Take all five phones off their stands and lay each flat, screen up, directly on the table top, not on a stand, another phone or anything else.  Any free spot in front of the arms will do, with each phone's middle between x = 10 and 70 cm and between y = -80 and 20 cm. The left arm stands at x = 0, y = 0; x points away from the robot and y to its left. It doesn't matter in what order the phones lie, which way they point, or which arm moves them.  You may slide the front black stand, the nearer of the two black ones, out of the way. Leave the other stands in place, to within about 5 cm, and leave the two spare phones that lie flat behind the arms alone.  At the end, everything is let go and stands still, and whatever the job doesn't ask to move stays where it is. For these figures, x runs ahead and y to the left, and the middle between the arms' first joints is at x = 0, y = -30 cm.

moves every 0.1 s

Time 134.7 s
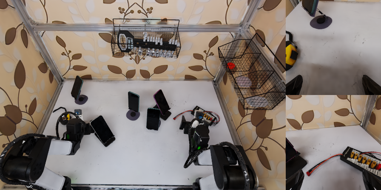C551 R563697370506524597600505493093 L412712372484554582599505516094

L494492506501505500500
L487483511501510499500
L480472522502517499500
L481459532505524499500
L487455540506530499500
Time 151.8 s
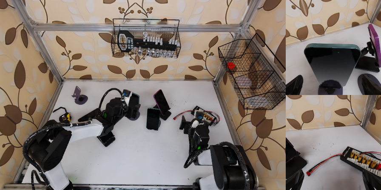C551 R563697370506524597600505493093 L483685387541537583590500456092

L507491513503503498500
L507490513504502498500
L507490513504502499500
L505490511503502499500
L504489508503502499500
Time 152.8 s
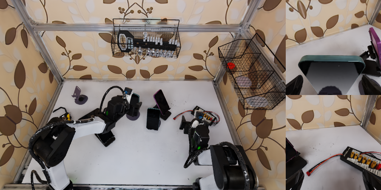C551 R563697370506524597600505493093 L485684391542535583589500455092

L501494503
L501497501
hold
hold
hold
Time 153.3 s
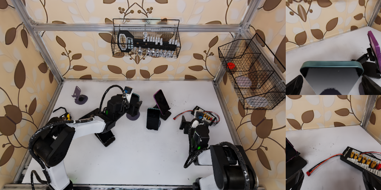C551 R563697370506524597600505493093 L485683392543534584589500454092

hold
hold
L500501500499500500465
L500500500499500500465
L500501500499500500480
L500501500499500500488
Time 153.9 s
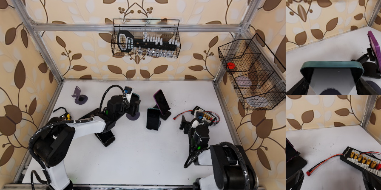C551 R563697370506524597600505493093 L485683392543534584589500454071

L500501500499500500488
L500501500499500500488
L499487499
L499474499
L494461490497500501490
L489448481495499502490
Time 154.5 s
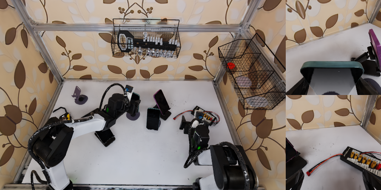C551 R563697370506524597600505493093 L485682391542540581589501454071

L488453470491498503490
L491466463486497505490
L493490458481496507490
L494512454476495510490
L490522454474494512490
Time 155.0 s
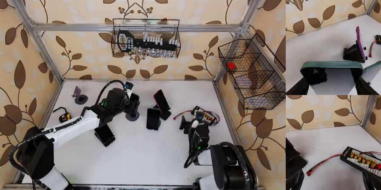C551 R563697370506524597600505493093 L485674379538558572589498454071

L487519455475493513490
L486514457476493512490
L487514458477493512490
L487520458476493513490
L487528458474493514490
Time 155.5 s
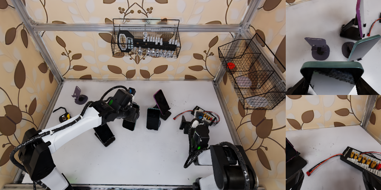C551 R563697370506524597600505493093 L484678365527580554591496460071

L487535458473494515490
L486536457472494515490
L487535457472495515490
L487533457472495515490
L487533456472495515490
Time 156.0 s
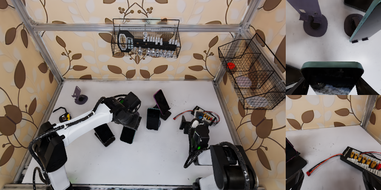C551 R563697370506524597600505493093 L483690355512595528594498466071

L486533454472495515490
L486533453471496515490
L486531452471496515490
L485534452471496516490
L484536451471496516490
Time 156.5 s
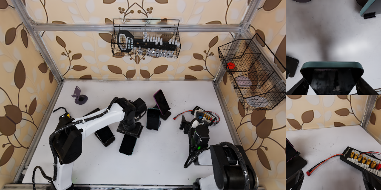C551 R563697370506524597600505493093 L483703345499600499595500470071

L484540458476497514490
L485541465482498512490
L485532472487498509490
L484526476490499508490
L485520479492499507490
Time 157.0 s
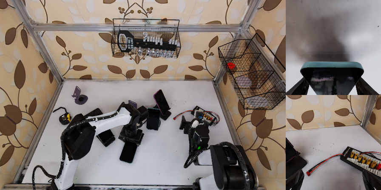C551 R563697370506524597600505493093 L483715340495599487596501471071

L485519480493499507490
L484515480493499508490
L483512479492500508490
L483508479492500508490
L483508479492500508490
L483508479492500508490
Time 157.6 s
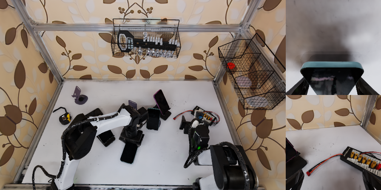C551 R563697370506524597600505493093 L483717340496599487596500472071

L483508479492500509490
L484506481493500508490
L487504486495500507490
L491501491497500505490
L494499496499500503490
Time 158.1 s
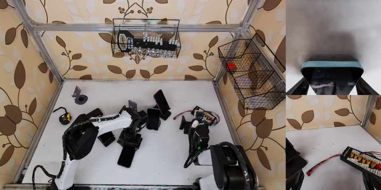C551 R563697370506524597600505493093 L480719335490598481596504471071

L496499498
L497499499
L498499500
L498499501
hold
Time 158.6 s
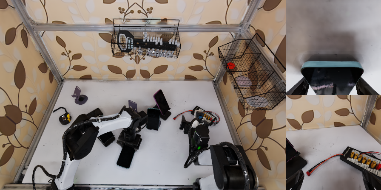C551 R563697370506524597600505493093 L479719335489597480596505471071

hold
hold
L500499501500500499523
L501498501500500499523
L501498501500500499518
L501497502
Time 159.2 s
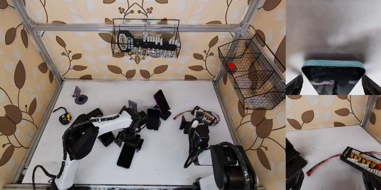C551 R563697370506524597600505493093 L479719334488597480596506471092

L501483502
L500468502501499500500
L496459505507494501500
L492454509513489501500
L486458510518485501500
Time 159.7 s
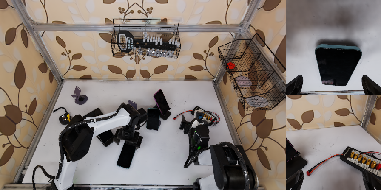C551 R563697370506524597600505493093 L477710335487598483597509477092

L483465510520483502500
L481474510520481504500
L483479513521480504500
L485479516522480503500
L485478517523480503500
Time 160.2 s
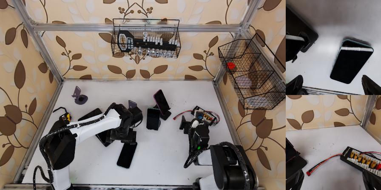C551 R563697370506524597600505493093 L469702337481598501598519501092

L485476518524480502500
L485475518525480502500
L484476518525480502500
L484475518525480502500
L483475518525480502500
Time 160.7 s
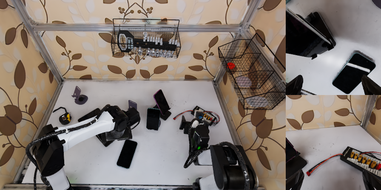C551 R563697370506524597600505493093 L463695341473594519594521527092

L482475517525480503500
L480474516525480503500
L479474515525480504500
L478473515525480504500
L478472514525480504500
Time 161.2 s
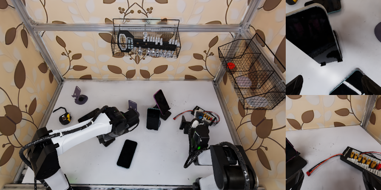C551 R563697370506524597600505493093 L456688345462586534583516553092

L479473513523481504500
L480473512522482504500
L482473512519486502500
L484473513517489501500
L490477511513493500500
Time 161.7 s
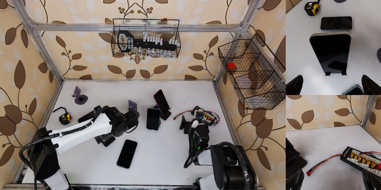C551 R563697370506524597600505493093 L450684347450577540572511569092

L494480509511496499500
L497483508509498499500
L498485507507499499500
L498486507506499499500
L498487507506500499500
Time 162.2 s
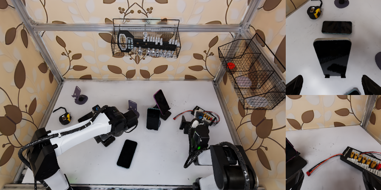C551 R563697370506524597600505493093 L449682348449575542570508571092

L499488506505500499500
L499492504504500499500
L500496503
hold
hold
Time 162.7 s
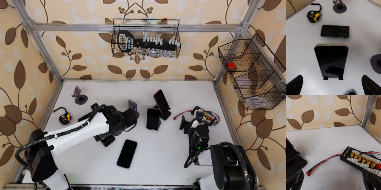C551 R563697370506524597600505493093 L449679349450573546570504571092

L501502501
L501502501
L501502500
L501502500
hold
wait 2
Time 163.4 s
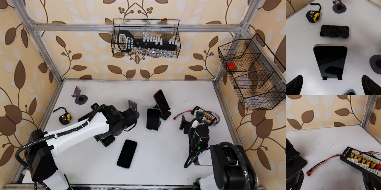C551 R563697370506524597600505493093 L449679349450573546570503571092

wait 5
L493510503
L488517507
L486519509500499500500
L493511509
L498507510502502498500
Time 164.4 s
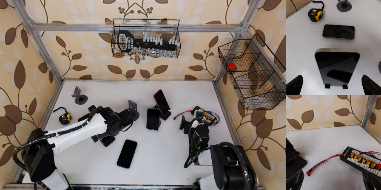C551 R563697370506524597600505493093 L444685351448573544568505573092

L498506510502502498500
L496507509
L497507509
L498506508
L498505508
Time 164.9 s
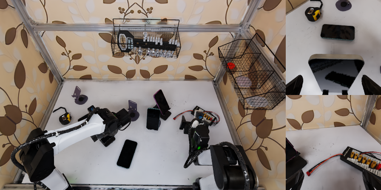C551 R563697370506524597600505493093 L442688353449574544569504573092

L497504507
L497504507
L499502506
L500500505
L501498503
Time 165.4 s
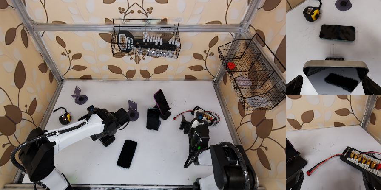C551 R563697370506524597600505493093 L441690355449574545569503572092

L501498502
L500498502
L500498502
L500498502
hold
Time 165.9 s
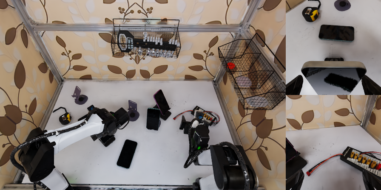C551 R563697370506524597600505493093 L441690355450574545570503572092

hold
hold
hold
L500500500500500500465
L500500500500500500465
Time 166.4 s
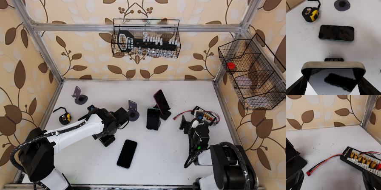C551 R563697370506524597600505493093 L441690355450574545570503572074

L500500500500500500480
L500500500500500500488
L500500500500500500488
L500500500500500500488
L496488504
L491477508
L491461507497500498490
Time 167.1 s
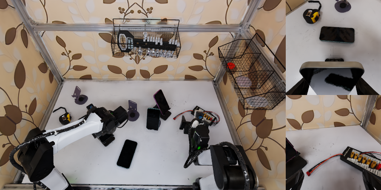C551 R563697370506524597600505493093 L439688356449574545569504572071

L493447505495501496490
L490458492489503491490
L482477479483505487490
L474498469477506486490
L474507468475507484490
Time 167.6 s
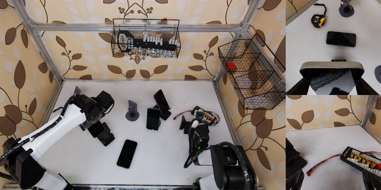C551 R563697370506524597600505493093 L430674355458583536569503572071

L479516469475508482490
L483521471475509481490
L486526474475510480490
L489529477476510478490
L492535481477510477490
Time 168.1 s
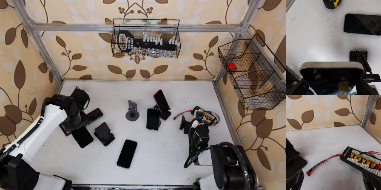C551 R563697370506524597600505493093 L416681345476596510571511569071

L494538483478510477490
L496545487479510476490
L497551492480510476490
L498559495481509476490
L499561498484509477490
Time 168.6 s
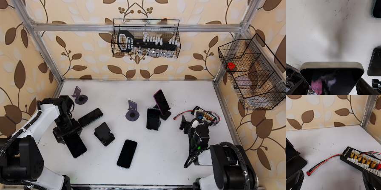C551 R563697370506524597600505493093 L407700339497599483577513563071

L504555501490507481490
L509548503495505485490
L512534505500503489490
L512525505501502492490
L512520504501501493490
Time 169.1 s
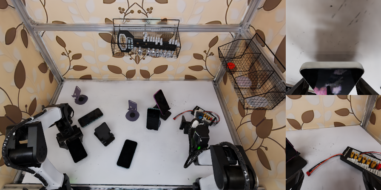C551 R563697370506524597600505493093 L406715339504597478581510558071

L511519502499500493490
L511515500498499493490
L512510499498499493490
L512506498498499494490
L512504497497499494490
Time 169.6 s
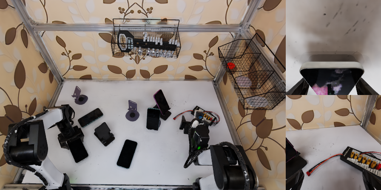C551 R563697370506524597600505493093 L406718340504598479582509557071

L512504496497498494490
L511504496497498494490
L509504496497498494490
L507503496497499496490
L505501497498499497490
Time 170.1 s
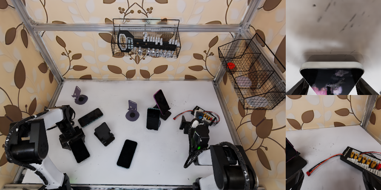C551 R563697370506524597600505493093 L408719340509597478581506558071

L503500498
L501499498
L500499498
L500500498
L499500498
